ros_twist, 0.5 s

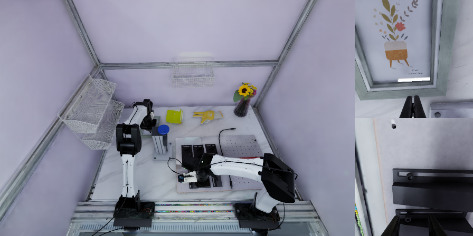R 134 -30 58, 3 3 -100, 99 11 4, 33. L 469 280 61, 5 -1 -100, -5 -100 1, 3. Camera -117 64 879, 65 3 -76, 2 -100 -3

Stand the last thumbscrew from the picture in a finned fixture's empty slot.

right_twist: {linear: {x: 0.011, y: 0.082, z: 0.012}, angular: {x: 0.36, y: -0.11, z: -0.25}}
right_gripper: {position: 0.034}
left_twist: {linear: {x: -0.129, y: 0.023, z: 0.005}, angular: {x: -0.08, y: 0.24, z: 0.36}}
left_gripper: {position: 0.000}
